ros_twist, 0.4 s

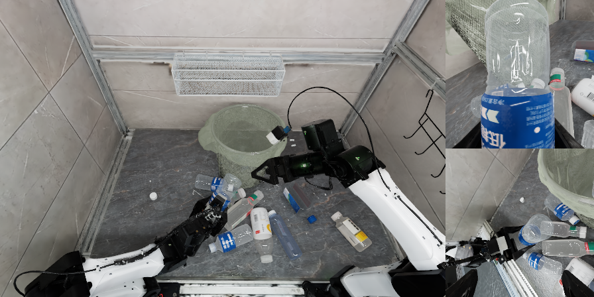R 256 -48 334, 20 79 -58, 56 -58 -59, 89. L 245 86 153, 86 -42 -30, -50 -83 -26, 61. Camera -115 74 874, 65 -1 -76, 0 -100 1

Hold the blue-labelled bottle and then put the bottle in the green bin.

right_twist: {linear: {x: 0.000, y: 0.000, z: 0.000}, angular: {x: 0.00, y: 0.00, z: 0.00}}
right_gripper: {position: 0.090}
left_twist: {linear: {x: -0.010, y: -0.016, z: 0.059}, angular: {x: 0.24, y: -0.45, z: -0.43}}
left_gripper: {position: 0.020}
